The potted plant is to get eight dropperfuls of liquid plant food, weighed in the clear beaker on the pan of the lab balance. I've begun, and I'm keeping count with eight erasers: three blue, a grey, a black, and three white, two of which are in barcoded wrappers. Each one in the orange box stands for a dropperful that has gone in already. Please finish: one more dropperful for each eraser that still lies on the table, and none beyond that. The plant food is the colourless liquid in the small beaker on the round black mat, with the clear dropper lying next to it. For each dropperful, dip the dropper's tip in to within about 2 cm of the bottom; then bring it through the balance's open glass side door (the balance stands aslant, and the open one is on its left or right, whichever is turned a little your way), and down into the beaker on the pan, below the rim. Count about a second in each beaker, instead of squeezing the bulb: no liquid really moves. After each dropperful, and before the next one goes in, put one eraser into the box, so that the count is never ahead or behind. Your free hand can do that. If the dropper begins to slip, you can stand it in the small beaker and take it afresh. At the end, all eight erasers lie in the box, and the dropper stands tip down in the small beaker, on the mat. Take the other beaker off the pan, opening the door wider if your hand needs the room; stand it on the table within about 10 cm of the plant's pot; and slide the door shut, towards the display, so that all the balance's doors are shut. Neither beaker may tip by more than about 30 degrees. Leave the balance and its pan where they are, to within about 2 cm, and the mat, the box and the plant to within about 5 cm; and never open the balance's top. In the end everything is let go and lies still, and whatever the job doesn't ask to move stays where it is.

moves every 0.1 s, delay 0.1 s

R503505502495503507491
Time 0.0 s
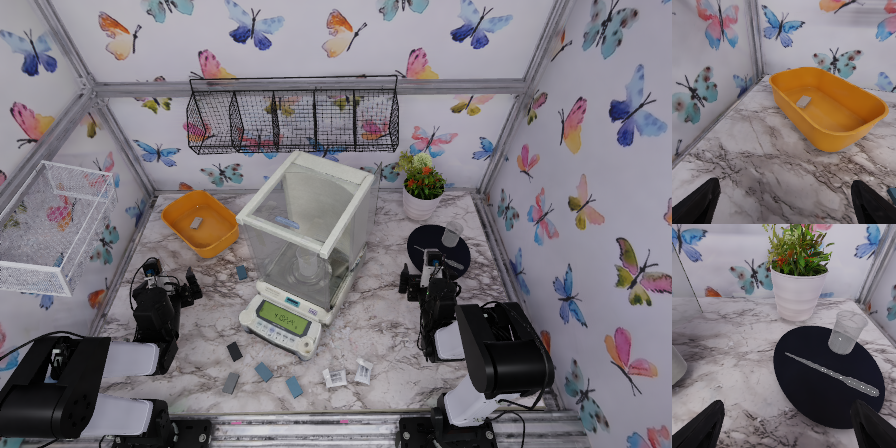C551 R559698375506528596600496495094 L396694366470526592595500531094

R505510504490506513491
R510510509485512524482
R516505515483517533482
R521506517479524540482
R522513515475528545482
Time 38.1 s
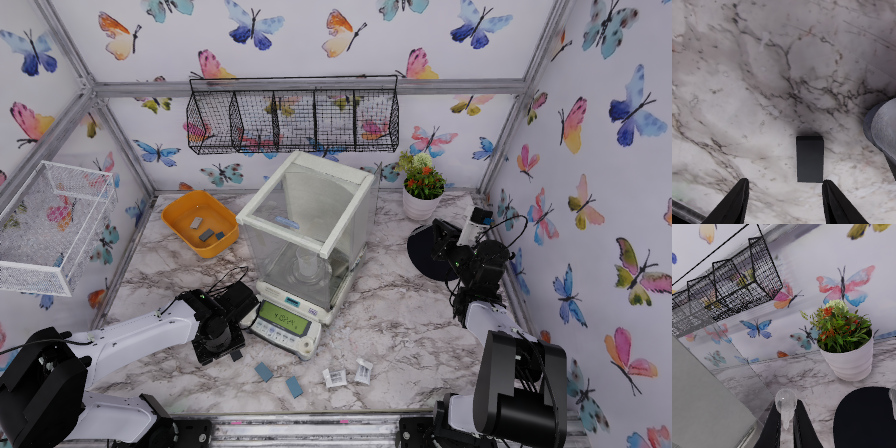C551 R560663383469504595585545526011 L434712325485598513586506551054

R454460452517480519500 L507503505508496499500
R456463452516480516500 L504504503506497500500
R455467454516480512500 L499508501503498502500
R454469455517481508500 L497511498502499503500
R453475464519484501500 L494513496501500504500
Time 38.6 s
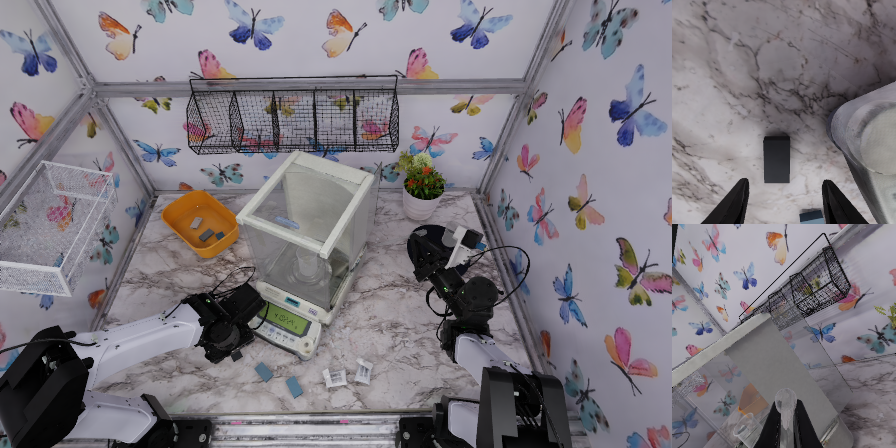C551 R542654366450481585564557551011 L439713328489597520583498556054

R454481471520487496500 L493514495500500504500
R454488484521493490500 L493513496500500504500
R456497496521499486500 L493513496500501504500
R464499503519503486500 L493512496500501504500
R472496507518505487500 L492512496500501504500
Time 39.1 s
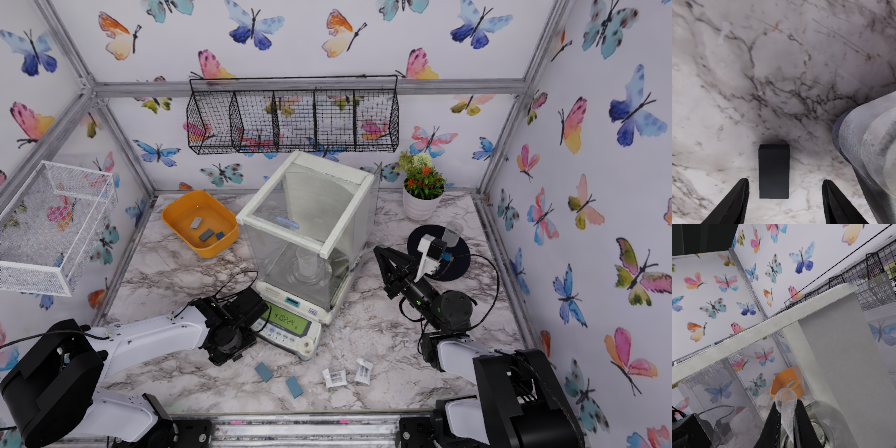C551 R521654358433472569555544571011 L439717328489597520583498556054

R479487509516506492500 L492512495500501504500
R481484510513505495500 L491512494500501504500
R488486507509504498500 L491509494500501504500
R496487505506504499500 L492506495500501504500
R500488504505504499500 L492503495500501504500
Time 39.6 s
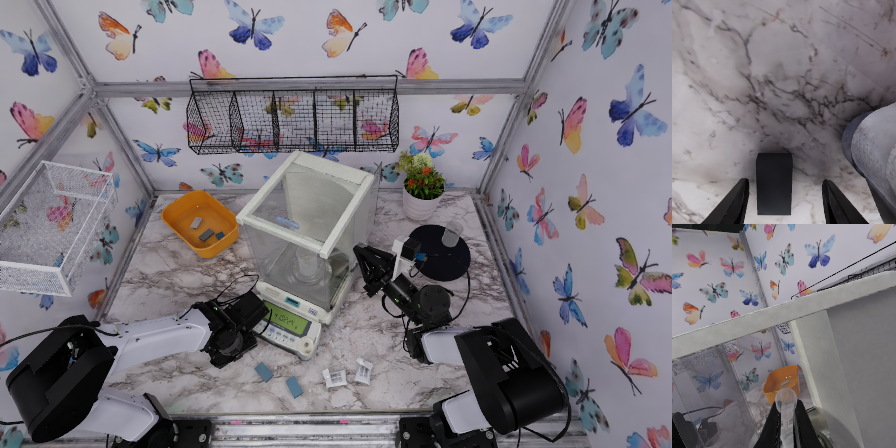C551 R512655360432471567559531574011 L439720328489597520583497556054

R500489503505503499500 L492503495500501505500
R499489502505502499500 L491503494499501505500
R499489501504501499500 L491503494499501505500
R499491501503501500500 L492502494499501504500
R499495500 L494501495499500503500
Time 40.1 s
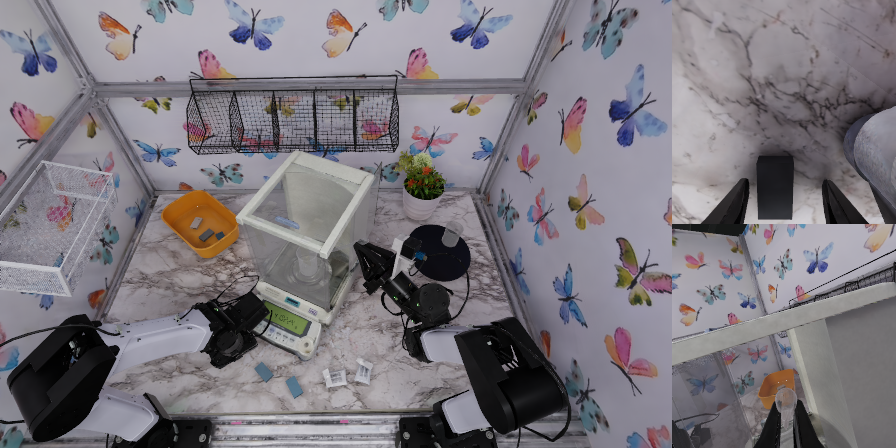C551 R513653361433469567561529574011 L438721328488597521583498556054

R500498499 L496500497
L498500498
L498500499
hold
hold
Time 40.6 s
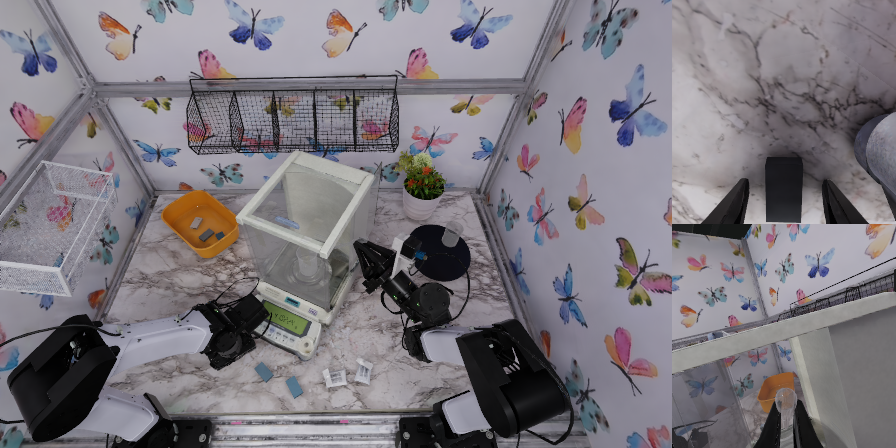C551 R512652361433468567561528574011 L437721327486597521583500556054

hold
hold
hold
R492501505500500500490 L501503500501500500491
R484501509499501500490 L502505500501500500491
R476504513 L502505501501500499482
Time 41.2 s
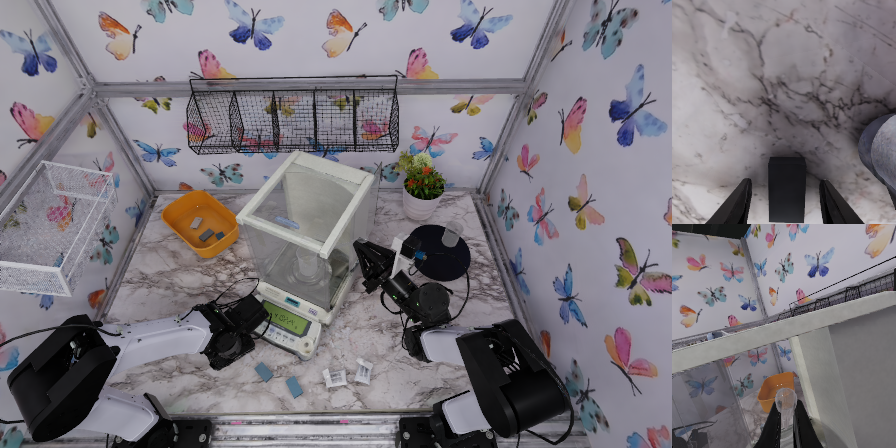C551 R511652361433468567561528574011 L437722327485597520583501556048

R473509515498502497490 L502504501501501499482
R476519516496503494490 L501504500500501500482
R478523515495503491490 L501504499499501500482
R482526514495502490490 L500496498499501500484
R483527512494502489490 L500488497498501500485
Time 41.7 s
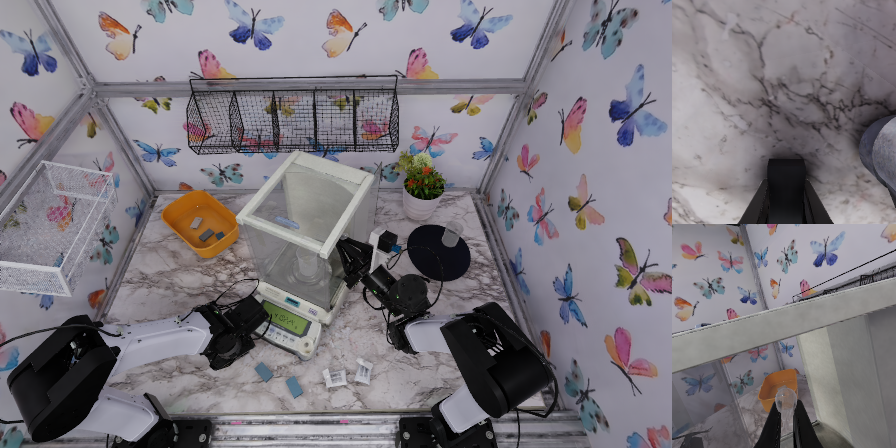C551 R501655365432472568562527574011 L437722327485597522583500556023

R489522509496501492490 L500477498499501500485
R493515506497501494490 L501467499499501500491
R497510504498501496490 L499462509500501498491
R497507503 L493464514499500498491
R498505502 L483465524498499498490
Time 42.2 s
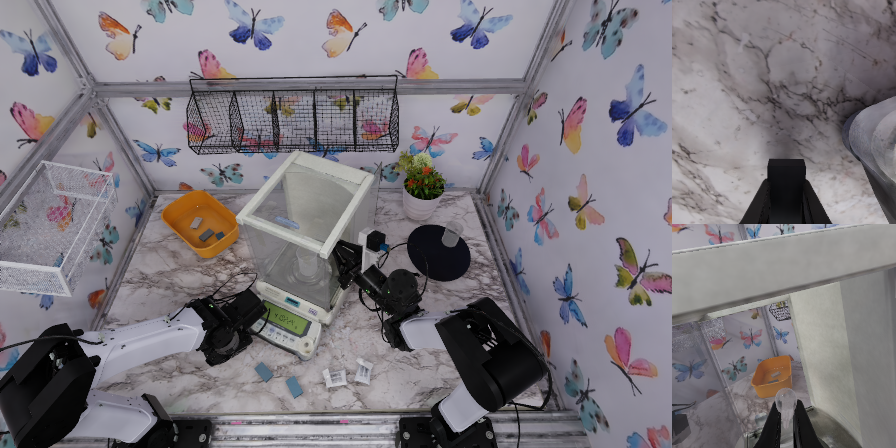C551 R499660367431480570565525572011 L436714328485597521583501556022

R497502502 L478464532498499497490
R498502501 L478462543500498496490
R498502501 L480462549502499495490
R499503501 L481468554503499495490
R499502501 L481472556503499495490
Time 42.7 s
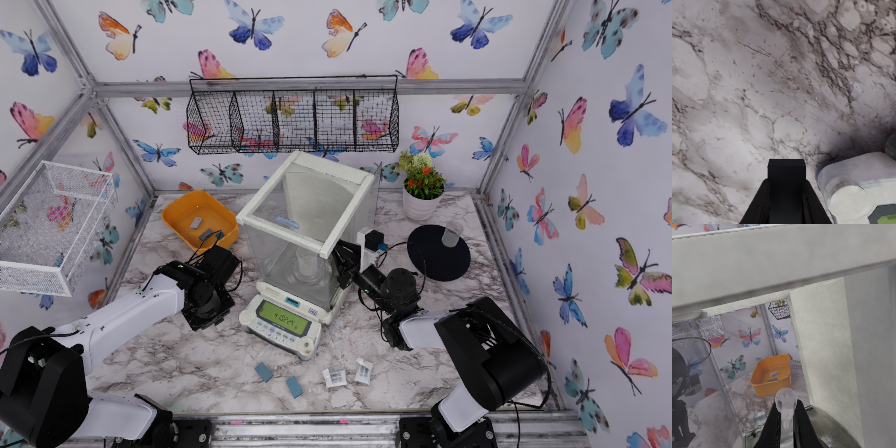C551 R498660367431481570565524572011 L426700344486597521576497564022

R506491497502499505490 L481477559505499495490
R513480493504499510490 L482478563507498494490
R521473487505499514490 L483482566509498494490
R526471481504498517490 L484484570511498494490
R537481466498496518490 L485487573513498494490
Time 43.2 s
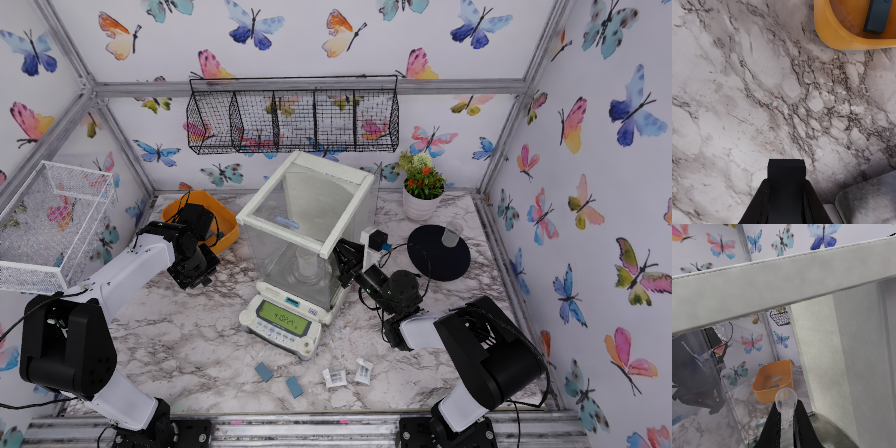C551 R500658367432476570564527572011 L416694366487596524570491571023

R543487453493494519490 L485489575515497494490
R548498449490496515490 L486491577516497494490
R547504453488498511490 L486492579517497494490
R542511478490503500490 L485493580518497494490
R537521500490508491490 L485494580519497494490
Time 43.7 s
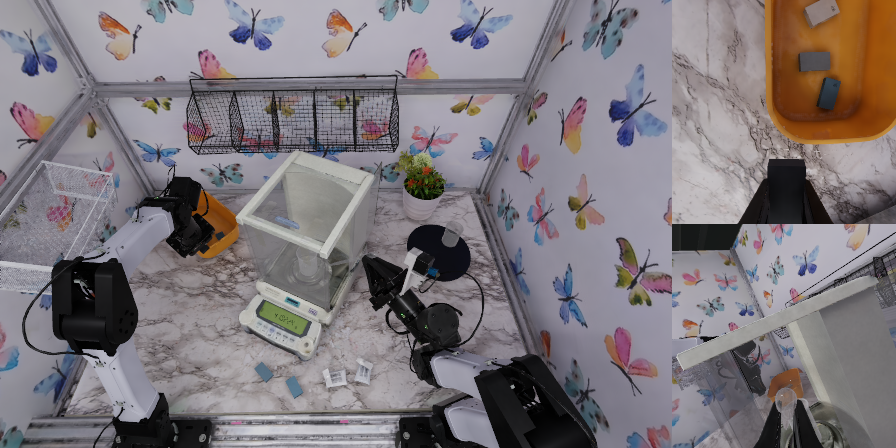C551 R519653352439468572560541569011 L408694391489593534563480575023

R534529528490512481490 L484496579520497495490
R534533543492514474490 L484497579520497495490
R537524552496514470490 L485498574519498495490
R538518553499512468490 L486499569518498495490
R542516550500510467490 L489502554516498496490
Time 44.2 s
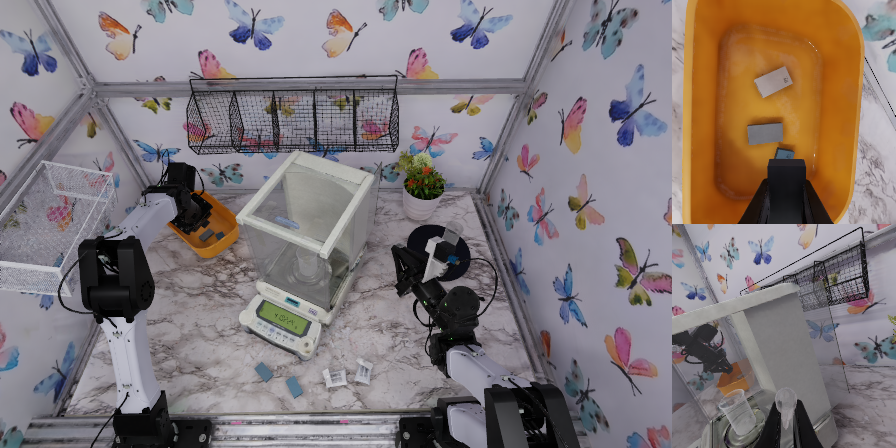C551 R536660365451487586581529551011 L401699416491588547558466574023

R544515548500509467490 L493504543514499497490
R548516546498508467490 L497509530511500498490
R550516544497507468490 L499511525510501498490
R554517542496505468490 L499510520509501498490
R557518540495503468490 L499512516508501498490
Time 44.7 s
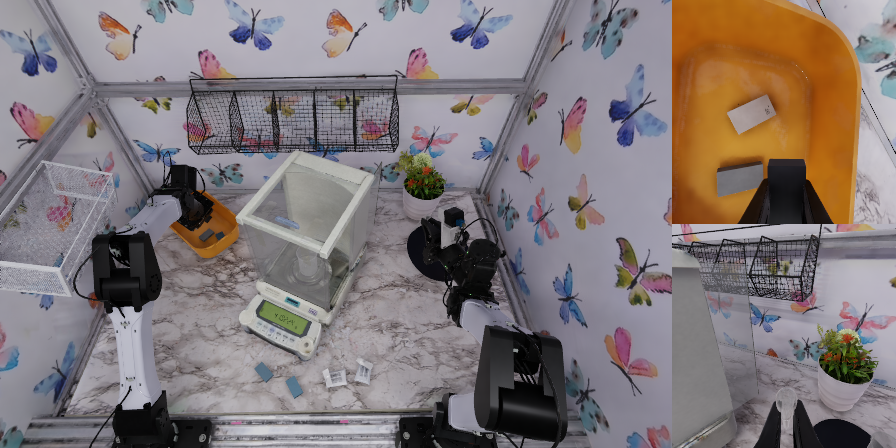C551 R557663388464505593593495536011 L398706425491584553556460573023

R552519534494501469490 L499515514507501498490
R546518530493499470490 L499515514506501498490
R529519519493497478490 L499514514506501498490
R518521511494497484490 L499513513506501498490
R507519502495497492490 L499508512506501498490
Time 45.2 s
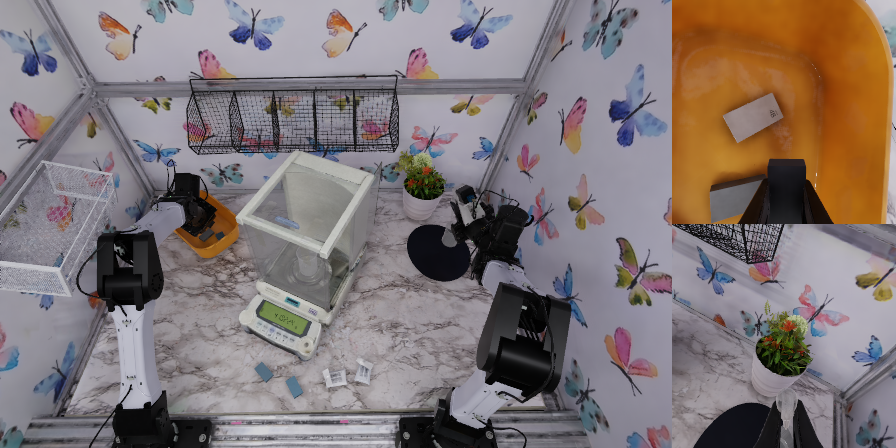C551 R577667403474520594587464532011 L398713426491584554556460572023

R502513498497497496490 L499502512506500498490
R501504498 L499498513506500498490
R502500498 L499497513506501498490
R502499498 L499497512506501499490
R502499498 L499497512505501499490
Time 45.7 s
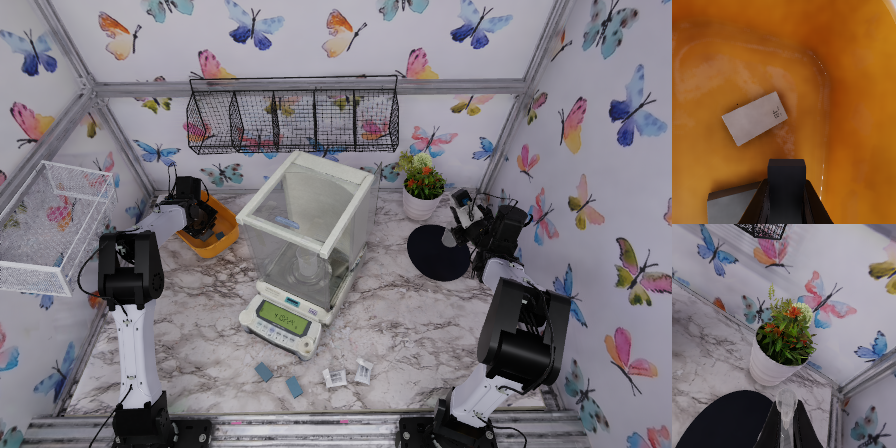C551 R577671403473525593584459535011 L398715426491583554556459572023

R501499498 L499498510504501499490
L499499507503501499490
L500496506
L500493505
L501494503
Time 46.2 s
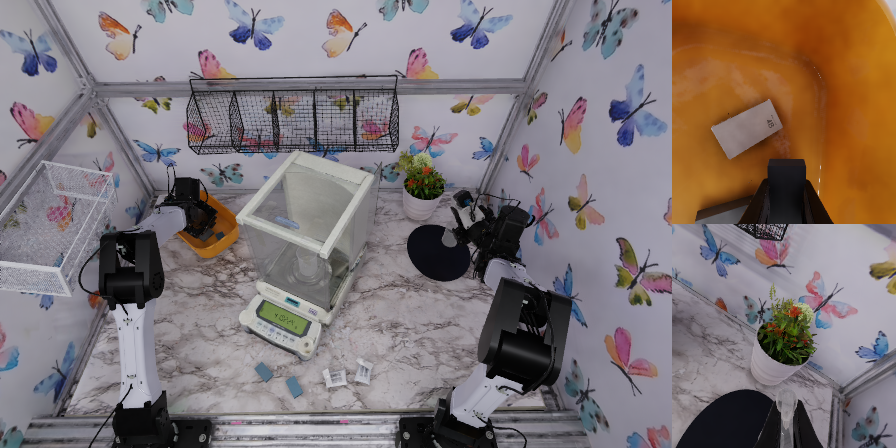C551 R577671403472525593584460536011 L398716428493582557556456570023

L500495502
L500496501
L500496501
L500497500
L500497500
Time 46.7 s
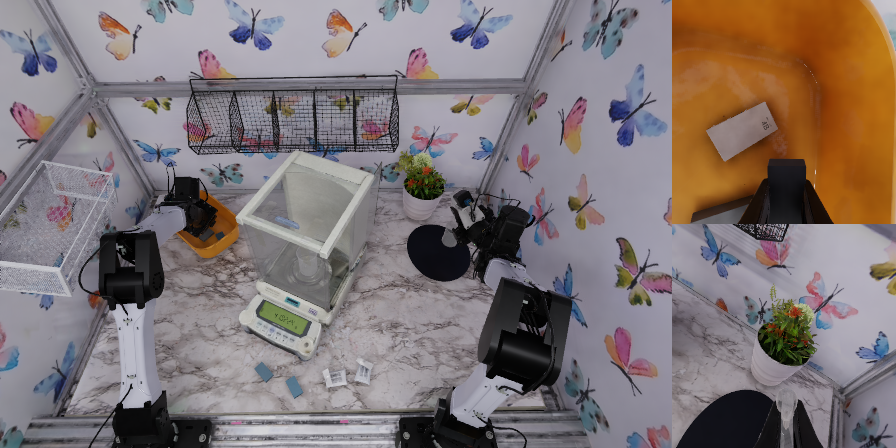C551 R577671403472525593584460536011 L398715429493581558556455570023

L500498500
L500498500
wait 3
R503509503
R505519505
R508532507
R508541508501500500490
R507544507
R505544505
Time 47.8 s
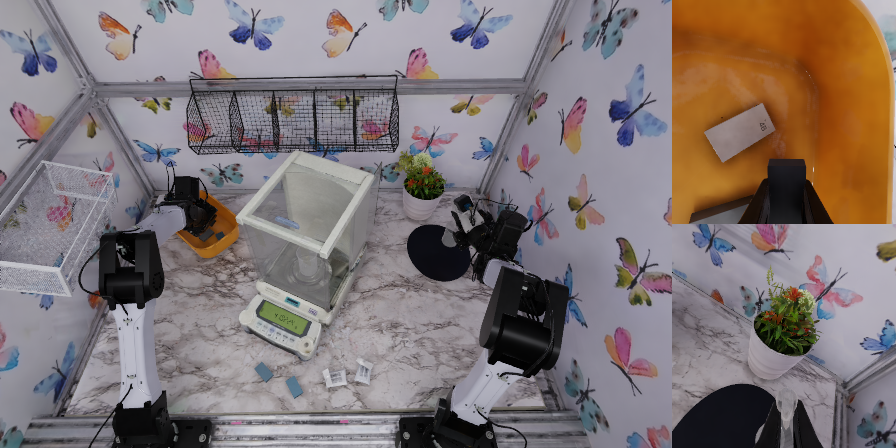C551 R580680405473526593585461536011 L398715429493581558556455570023

R503535503
R502527501502499499490
R500515500503498498490
R498507498502498498490
R497505497
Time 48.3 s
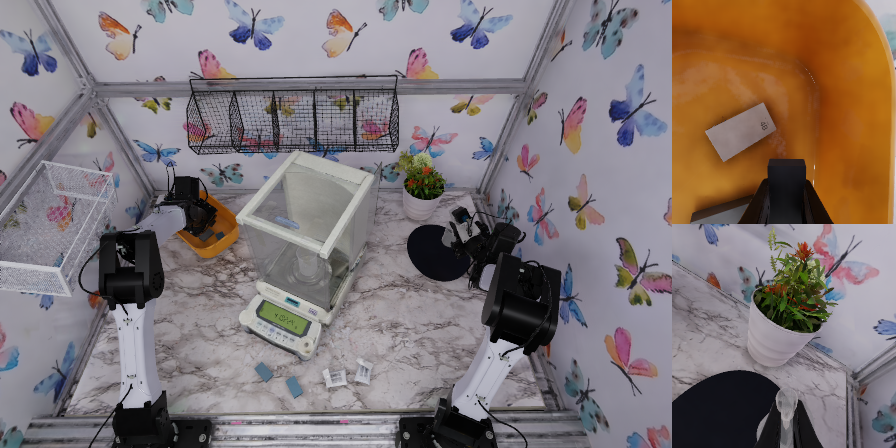C551 R583691407473526593585461535011 L398715429493581558556455570023

R497505497
R497506497
R497506497
R497506497
R498506498
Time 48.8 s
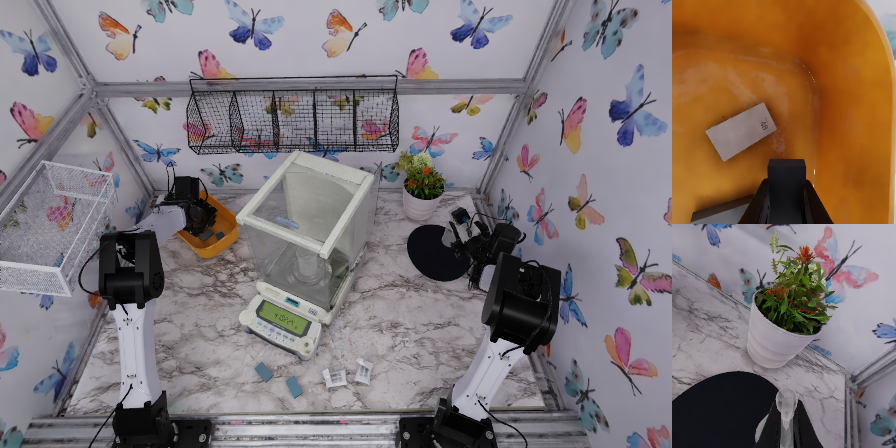C551 R582691407472525593584460536011 L398715429493581558556455570023

R499505499
R499503499
R499502499
hold
hold
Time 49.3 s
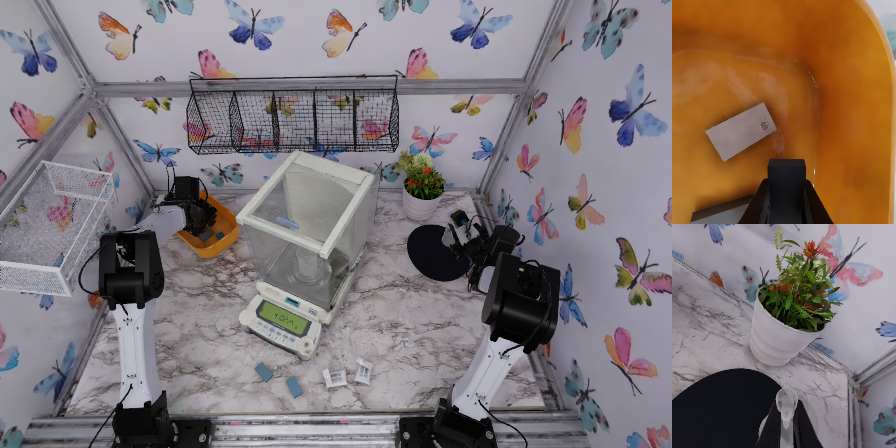C551 R582693406472525593584460536011 L398715429493581558556455570023

hold
hold
R500500500500500501526
R500500500500500501526
R500500500500500500521
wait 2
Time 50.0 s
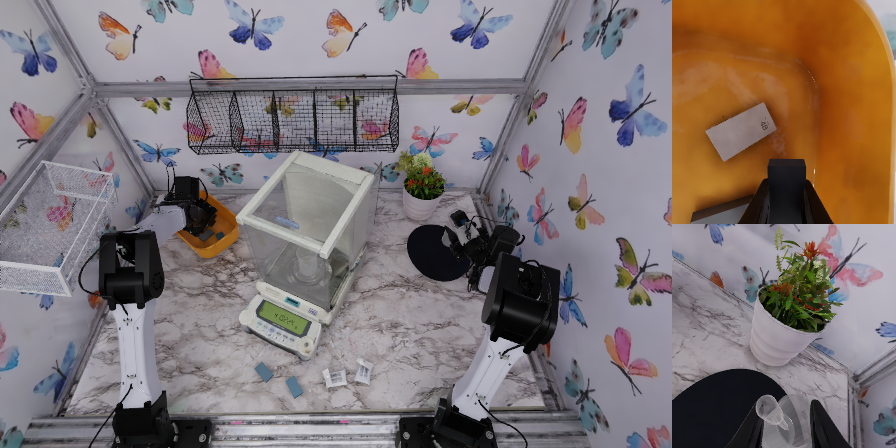C551 R582693406472525593584460536035 L398715429493581558556455570023

hold
R498500501503503499500
R496500501505505497500
R495501501506506496500
R493501502506506496500
R495498504505505497500
